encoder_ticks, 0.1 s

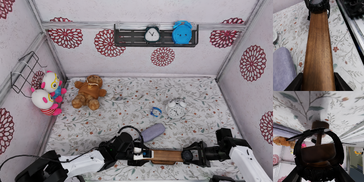R joints -10 58 30 -63 -54 81, 143 -191 104, 13 79 -60, -99 7 -12, 54. L joints -50 76 24 15 25 38, 157 3 78, 13 -82 -56, -95 5 -30, 51. Camera -113 64 882, 64 -2 -76, -1 -100 1
1938,2712,2387,1332,1437,2970,54,1475,2918,2320,2214,2329,2485,51

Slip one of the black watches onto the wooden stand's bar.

2027,2666,2361,1486,1427,3189,49,1475,2918,2320,2214,2329,2485,47
